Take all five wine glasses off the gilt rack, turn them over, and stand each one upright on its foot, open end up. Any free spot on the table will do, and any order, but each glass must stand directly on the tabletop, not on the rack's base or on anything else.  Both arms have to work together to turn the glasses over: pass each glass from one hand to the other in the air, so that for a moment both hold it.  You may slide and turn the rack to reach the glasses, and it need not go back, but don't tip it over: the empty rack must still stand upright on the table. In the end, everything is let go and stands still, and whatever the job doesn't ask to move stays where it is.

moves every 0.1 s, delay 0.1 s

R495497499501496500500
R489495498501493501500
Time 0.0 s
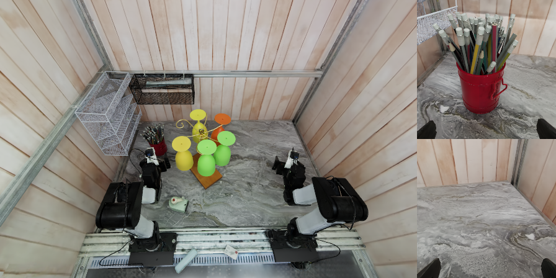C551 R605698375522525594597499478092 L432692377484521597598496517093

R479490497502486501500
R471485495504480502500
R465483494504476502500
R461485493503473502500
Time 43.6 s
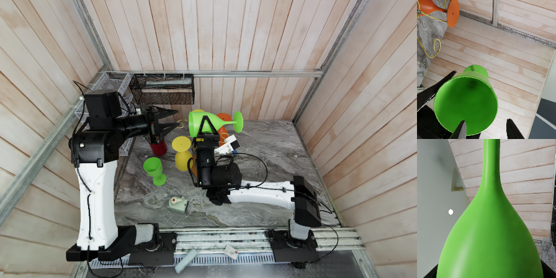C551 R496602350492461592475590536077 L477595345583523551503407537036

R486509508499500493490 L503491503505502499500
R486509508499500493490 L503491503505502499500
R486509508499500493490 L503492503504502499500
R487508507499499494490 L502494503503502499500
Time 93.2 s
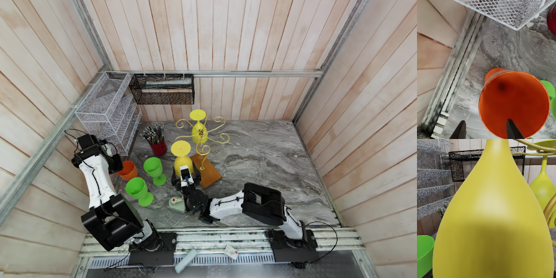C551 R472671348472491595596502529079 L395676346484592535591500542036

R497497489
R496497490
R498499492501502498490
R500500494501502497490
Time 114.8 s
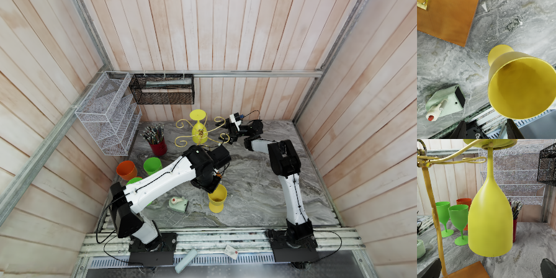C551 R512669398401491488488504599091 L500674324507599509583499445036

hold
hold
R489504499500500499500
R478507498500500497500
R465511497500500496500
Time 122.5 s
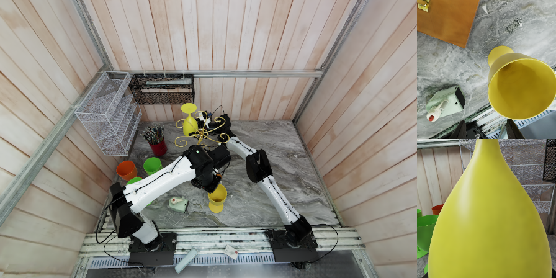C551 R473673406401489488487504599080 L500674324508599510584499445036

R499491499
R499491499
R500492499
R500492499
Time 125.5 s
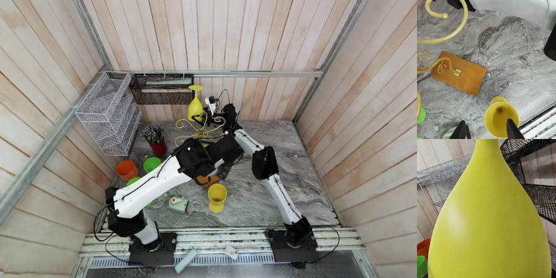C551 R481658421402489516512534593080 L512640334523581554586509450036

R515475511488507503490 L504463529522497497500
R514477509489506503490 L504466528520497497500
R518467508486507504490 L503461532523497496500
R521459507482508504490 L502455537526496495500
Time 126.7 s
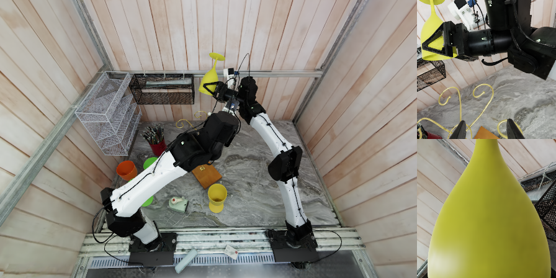C551 R499616418410494542522577560080 L514611361524532592590528467036

R514492479472499503490 L494479506509498495500
R511497484477499502490 L493484504506498496500
R512493478477498503490 L492486504505498496500
R513492474476496503490 L491487503505497496500
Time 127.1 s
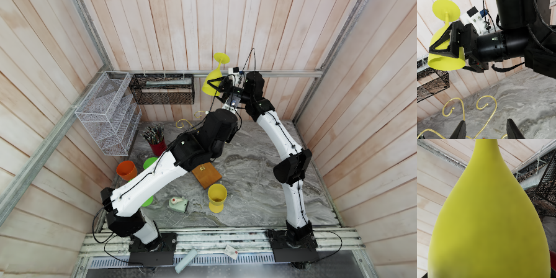C551 R502612413410501543521588543080 L515608362524527593590529468036

R514494468473495503490 L491488503504497496500
R515494464471494503490 L492489502504498497500
R513496461470492503490 L495491501503499497500
R512500461470491503490 L498496501
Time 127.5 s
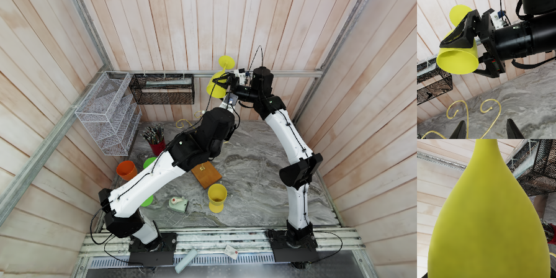C551 R507608405410508542519596522080 L514605363523524594591528471036

R511506462469491503490
R511506462469491503490 L502503501
R512510460469492504490 L501503500
R512513460470492504490 L501503500
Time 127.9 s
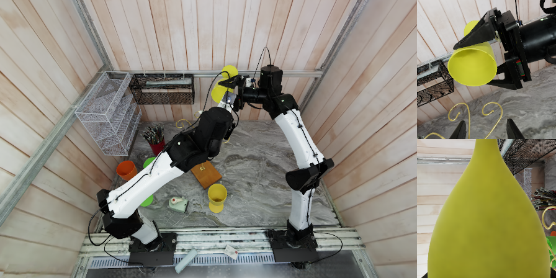C551 R513606392407517534515599493080 L513604363523521595592526472037

R508513470477493503490 L501503500
R505509475481494504490 L501502500
R504510479484494504490 L501502500
R504513480484495504490
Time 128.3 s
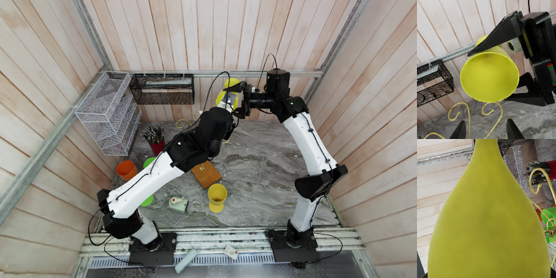C551 R517609383406522527514595471080 L513604363523521595592527472037

R504508482487495504490
R502503486491496504490
R501500488493496504490
R501501490494496504490
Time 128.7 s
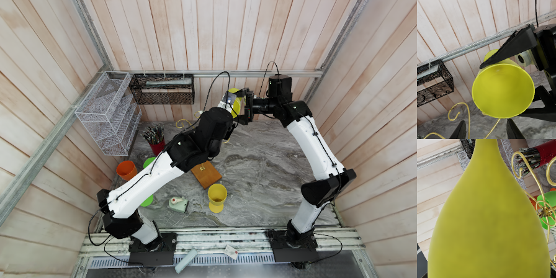C551 R519612378406524524513590459080 L513604363523521595592527472037

R501502490494496504490
R501503491495496504490
R501502491495495504490
R500500493497495503490
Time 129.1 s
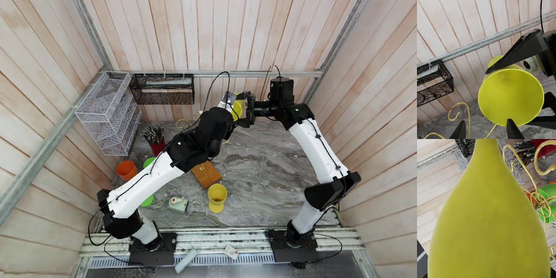C551 R520613375406524522512588453080 L513604363523521595592527472037

R499499495498496503490
R498499496499496503490
R498500497499496502490
R498499498500496502490
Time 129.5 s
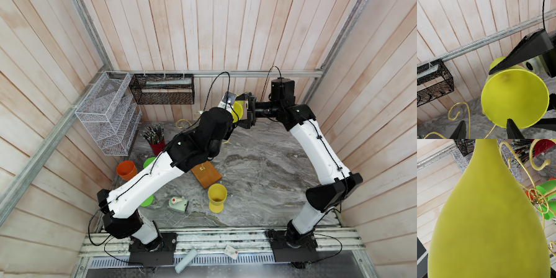C551 R520613374405524521511587451080 L513604363523522595592527471037

R498499498500496502490
R498499499500497502490
R498500500
R498501501
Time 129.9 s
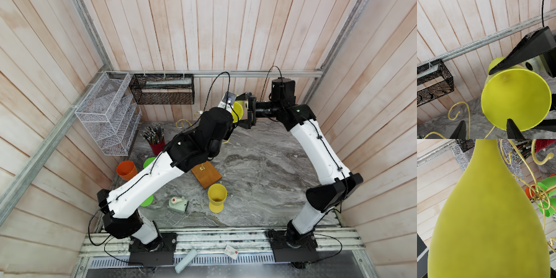C551 R520612373404522519511587452080 L513604363523522595592527471037

R499503502
R499503502
R499503502
R500503502
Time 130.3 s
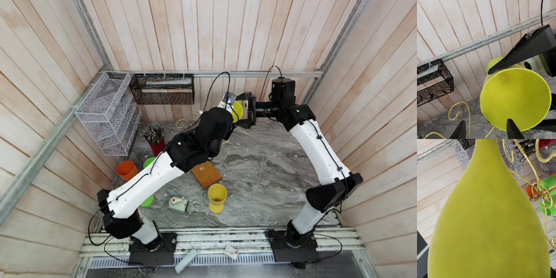C551 R520612373404522518511587452080 L513604363523522595592527471037

R500503502
R500503502
R500503502
R500502502
R500502502
R500501502
R500502502
R499502501
R499502501
R499502501
R499502501
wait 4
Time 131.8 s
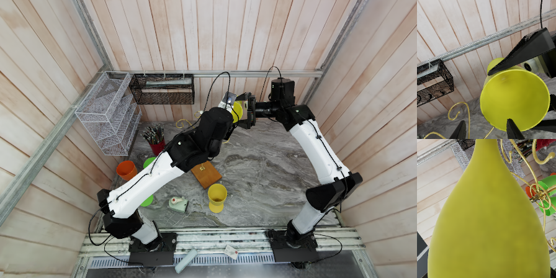C551 R520613373404522518511587452080 L513604363523522595592527471037

L498501509500502499500
L497503516500504498500
L496503516500504498500
L502504515501504499500
L507504512501504499500
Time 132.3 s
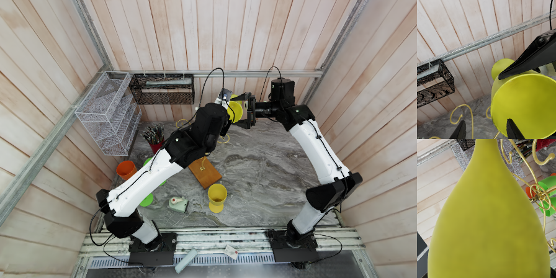C551 R520613373404522518511587452080 L511605367524522594592526471037

L508503513501503499500
L507505514
L506504511
L504500509
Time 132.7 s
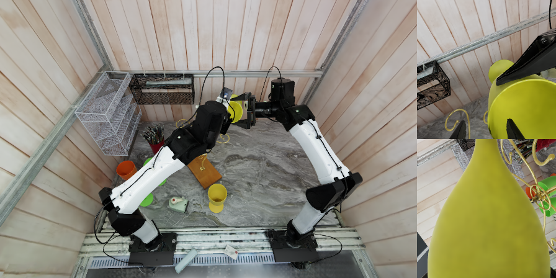C551 R520613373404522518511587452080 L512607371526523594591526468037

L503496509
L502495510503500498500
L502495510502500498500
L502495507
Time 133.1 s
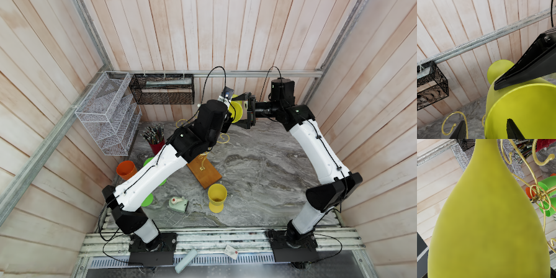C551 R520613373404522518511587452080 L513608373527524593591526467037

L501494505
L500495502502500499495
L499495502502500499495
L499495502502499499490
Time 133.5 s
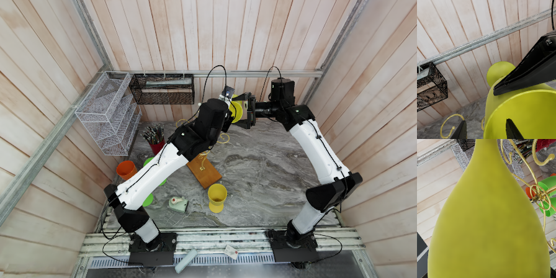C551 R520613373404522518511587452080 L514608374527523593591526467034

L499496502502499499490
L499496502502499499490
L499497502501500499490
L499499501501500499490
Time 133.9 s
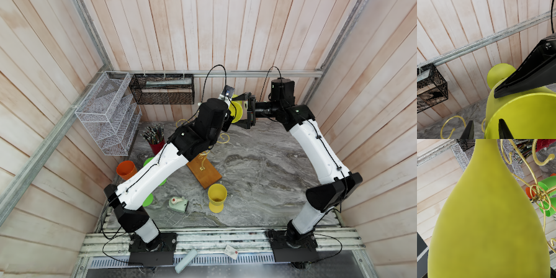C551 R520613373404522518511587452080 L514607374527522594591525467020

L500500500500500500491
L500501500500500500493
L499501500500499500495
L498501500500498500495
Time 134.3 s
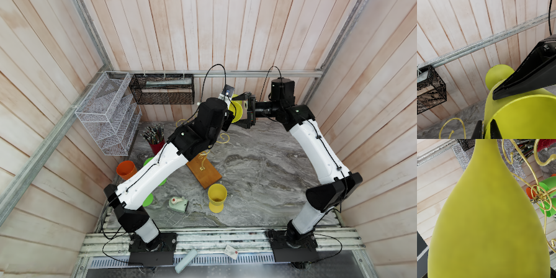C551 R520613374404522519510587452080 L515607374529522593591525466006

L498501500
L498500500
L498500500500498496500
L498499501500498496500
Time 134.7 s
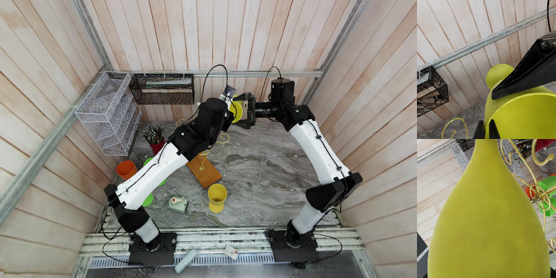C551 R520613373404522518511587451080 L515607374529522593589529466004

L498499501500498496505
R500495500 L498495500500498496500
R500495500 L498495500500498496500
R500495500 L498495500500498496500
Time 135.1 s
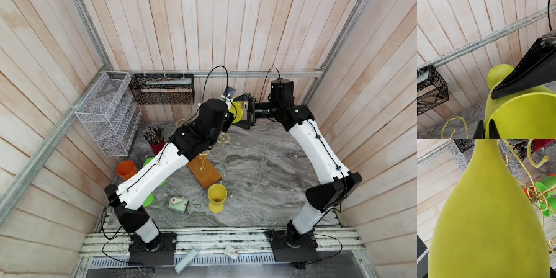C551 R520614374404523518511586450080 L515608375528523593590529466004

R500495500 L498495500500499496500
R501495500 L498495500501499497500
R501495500 L498495500
R500495500 L498495500
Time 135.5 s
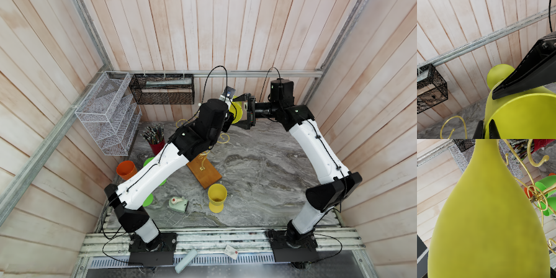C551 R520614374404523518511586450080 L515608374528523593590527466004

R500496499 L499495500
R500496499 L498495500
R500496499 L499496500
R500496499 L499496500
R500496500 L499496500
R500496500 L499496500
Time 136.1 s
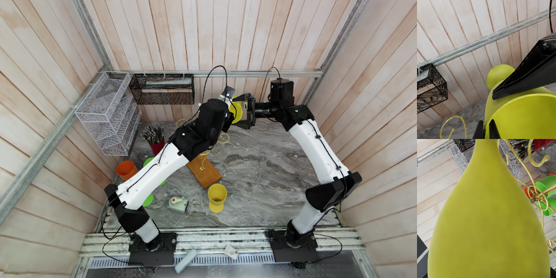C551 R520614374404523518511586450080 L514608375528523593591526467004

R500497499 L499497500
R500498499 L499498500
L499498500
L499498500
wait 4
R500499499500499500514
